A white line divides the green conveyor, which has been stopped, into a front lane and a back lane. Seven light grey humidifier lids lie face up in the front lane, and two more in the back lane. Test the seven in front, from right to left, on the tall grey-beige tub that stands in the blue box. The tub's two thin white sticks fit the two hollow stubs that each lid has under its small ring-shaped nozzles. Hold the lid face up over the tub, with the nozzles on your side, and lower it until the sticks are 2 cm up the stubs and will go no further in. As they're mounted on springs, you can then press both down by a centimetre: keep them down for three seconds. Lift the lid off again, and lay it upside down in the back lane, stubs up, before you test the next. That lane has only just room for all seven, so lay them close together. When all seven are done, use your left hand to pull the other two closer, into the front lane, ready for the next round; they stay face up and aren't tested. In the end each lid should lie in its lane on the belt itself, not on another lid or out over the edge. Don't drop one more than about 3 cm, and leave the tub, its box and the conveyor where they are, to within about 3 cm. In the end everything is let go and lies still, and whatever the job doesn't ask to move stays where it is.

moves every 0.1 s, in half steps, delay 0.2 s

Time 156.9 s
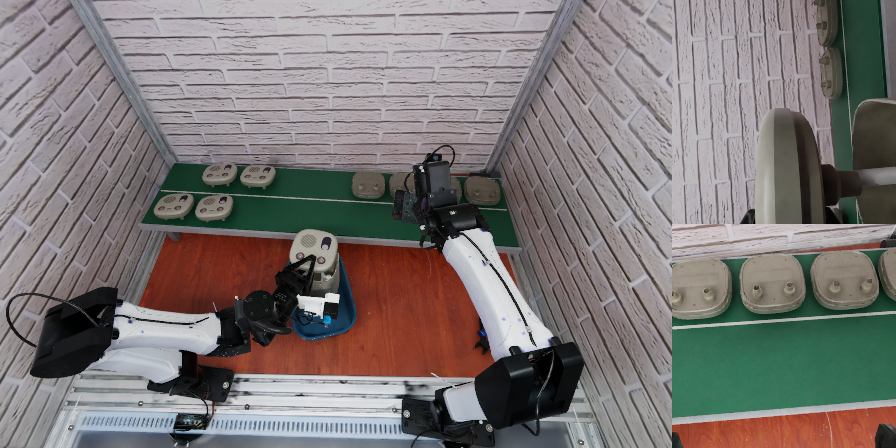C553 R548648377508567574599501488091 L485662345550506586493600497025

L500454504506496487490
L499456503505496485490
L499464503504496488490
L499482503503498492490
L499496503
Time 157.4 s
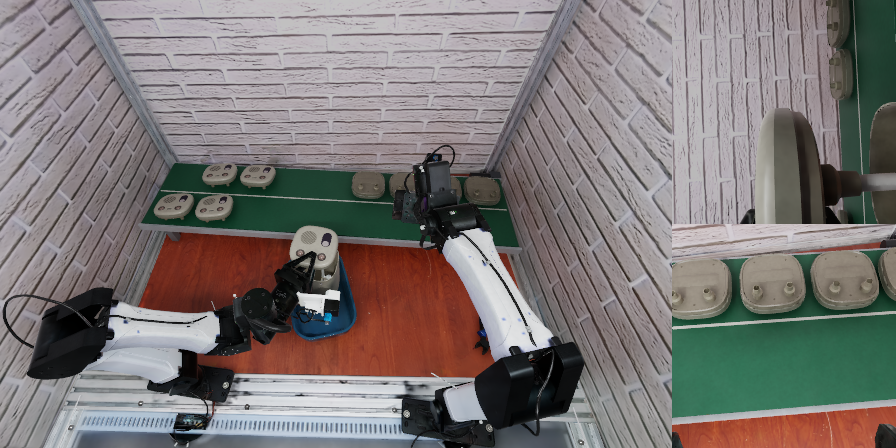C553 R548648377508567574599501488091 L485658346550503586497600498025

hold
L498506501
L500508500
L500510500
L500510500
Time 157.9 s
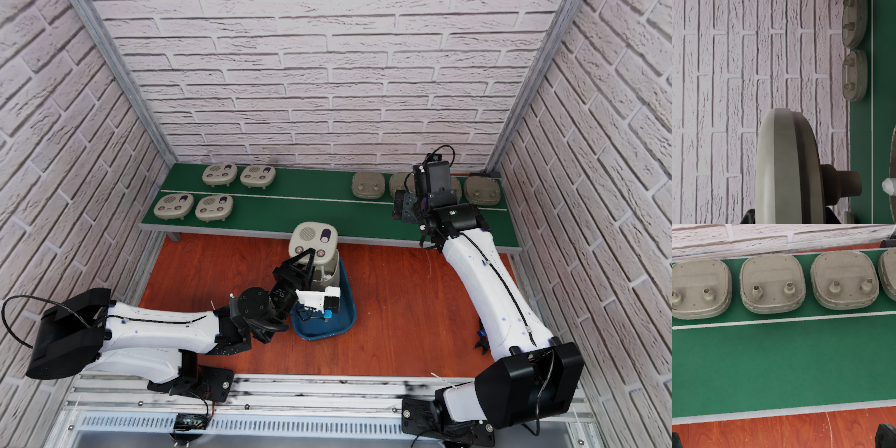C553 R548648377508567574599501488091 L485655346550500587501600499025

L500510500
L500510500
L500510500
L500510500
L500508500
L500508500
L499506498
L499504498
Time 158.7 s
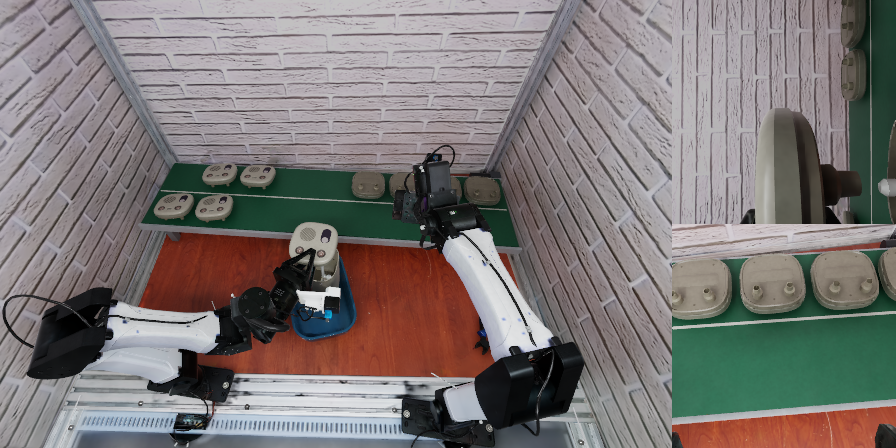C553 R548648377508567574599501488091 L485655346550500587500600499025

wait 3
L500504500497500503490
L500506500497500508490
L501492504491498504490
L503472507488498496490
L514434520474496467490
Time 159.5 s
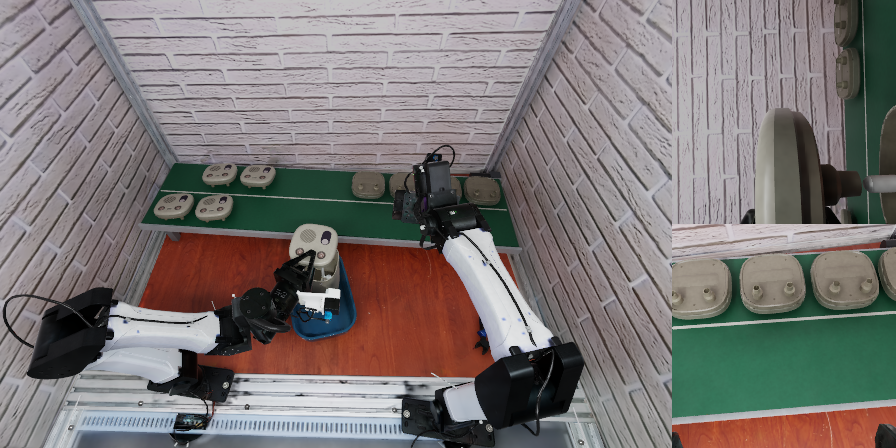C553 R548648377508567574599501488091 L485658346550503587497600498025

L525406531464494441490
L534406555450486416490
L540426570441484405490
L546466585433480399490
L548496591429480399490
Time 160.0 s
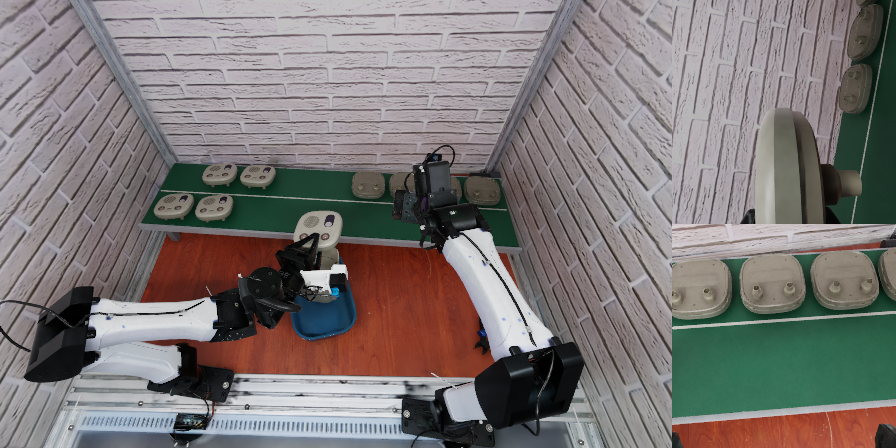C553 R548648377508567574599501488091 L489645352546505588523596482025

L543512595429476395490
L538510597432474391490
L531510602435468388490
L527512603437466387490
L519518604439462387490
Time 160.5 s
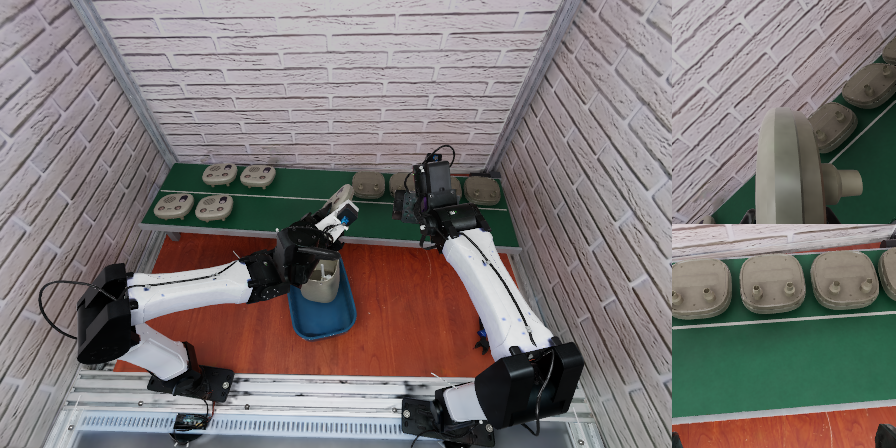C553 R548648377508567574599501488091 L498643372537516591575552460025

L513524604441458386490
L505532606443454387490
L498538606446452388490
L489544605450448388490
L484548603451446390490
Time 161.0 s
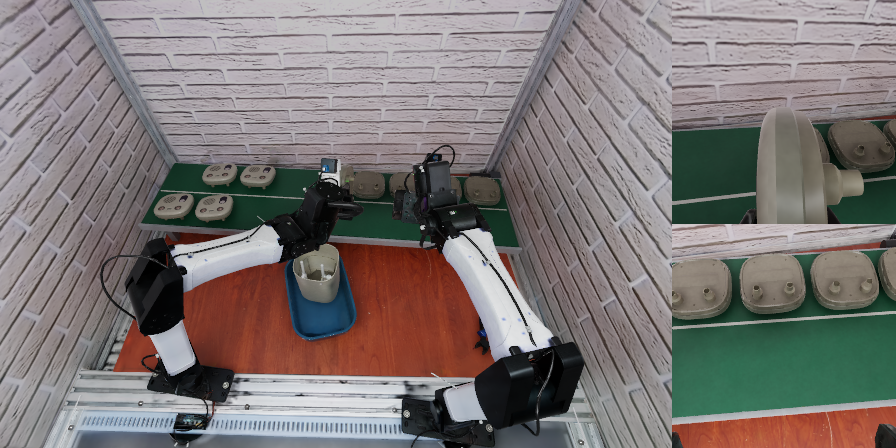C553 R548648377508567574599501488091 L501649397526528593595473482025

L477552601455442389490
L472554599457440390490
L462562596461438393490
L460570595464436396490
L459572587472442410490
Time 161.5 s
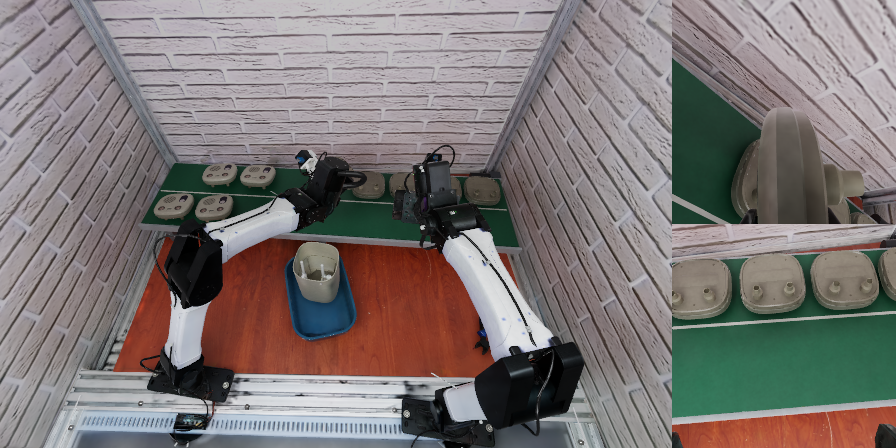C553 R548648377508567574599501488091 L497659416515538591562424521025

L460574580477448423490
L469566559484464448490
L480554547491476465490
L490540530494486479490
L498528522499492487490
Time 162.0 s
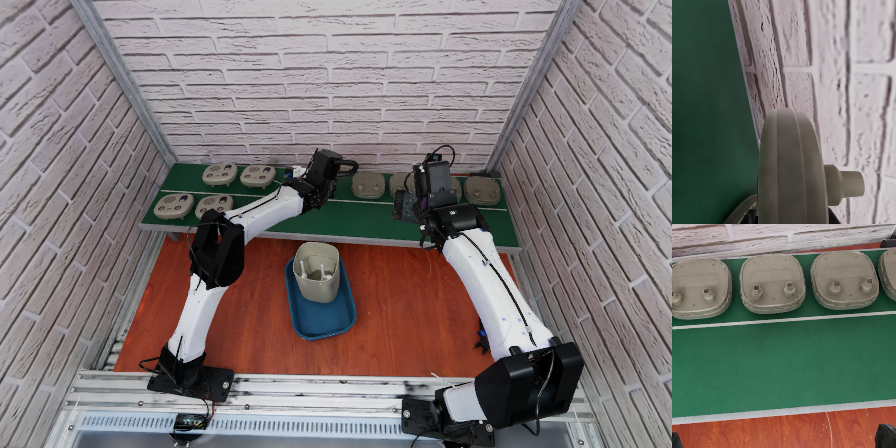C553 R548648377508567574599501488091 L488677433505548587510413548025

L501514519501494491490
L500506517504496494490
L497500514502496495490
L496496512
L494496513
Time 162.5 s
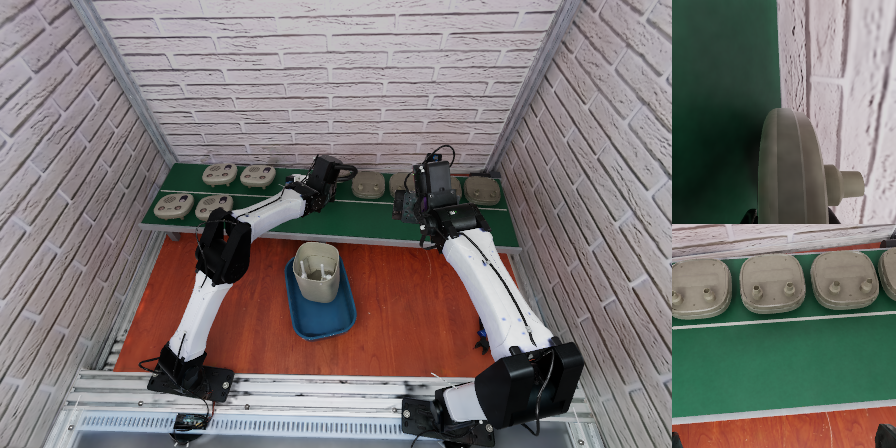C553 R548648377508567574599501488091 L489683435505550587505413550025

L494496511
L494498511
L494498511
L495496510
L497494508
L497494503
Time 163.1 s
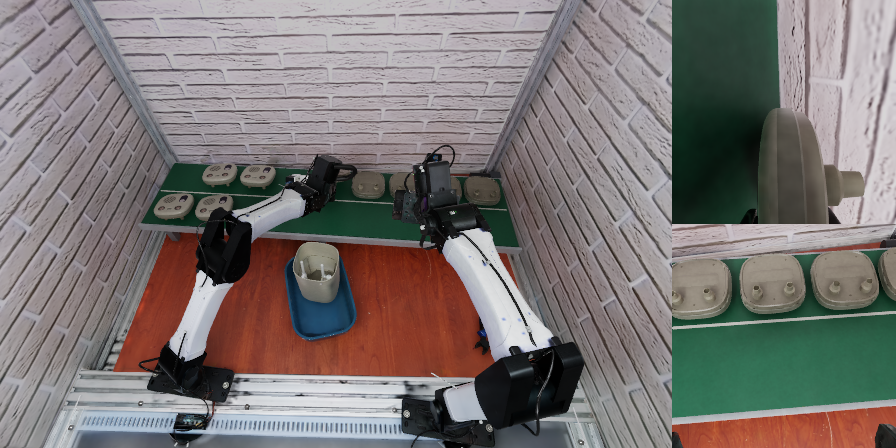C553 R548648377508567574599501488091 L488683436505550587503413549025

hold
hold
hold
L499500498499500503520
L499500498499500503520
